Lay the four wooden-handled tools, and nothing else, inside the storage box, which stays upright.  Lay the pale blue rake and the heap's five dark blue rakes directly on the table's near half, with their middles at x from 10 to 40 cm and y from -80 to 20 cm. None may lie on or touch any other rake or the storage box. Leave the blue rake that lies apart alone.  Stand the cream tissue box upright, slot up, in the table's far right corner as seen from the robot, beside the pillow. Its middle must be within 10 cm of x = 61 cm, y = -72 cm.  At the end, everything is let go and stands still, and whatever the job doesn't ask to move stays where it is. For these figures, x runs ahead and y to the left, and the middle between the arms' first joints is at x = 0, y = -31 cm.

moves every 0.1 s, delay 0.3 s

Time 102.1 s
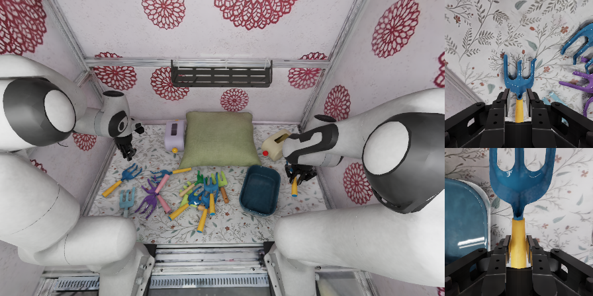C550 R585687355496598483597500478021e574545280 L388686386483598486582506443023e411549305

R527502486499497505490
R522515488498497504490
R515528491498497503490
R512537493499497503490
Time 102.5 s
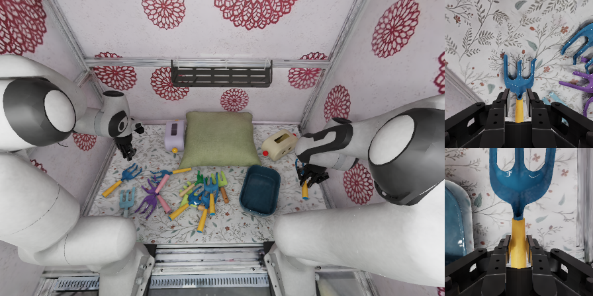C550 R596688352492598484598504478021e576545280 L388686386483598486582506443023e411549305

R507532495499497503490
R501530496498498503490
R496526500499498502490
R493523502
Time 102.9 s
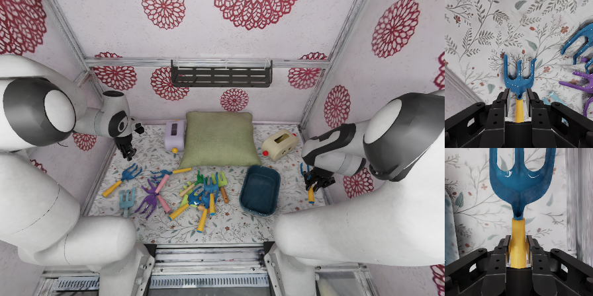C550 R603694349491598483598505479021e577546287 L388686386483598486582506443023e411549305

R492520502501499503490
R492516501501499503490
R493511501501499503490
R492509501501499503490
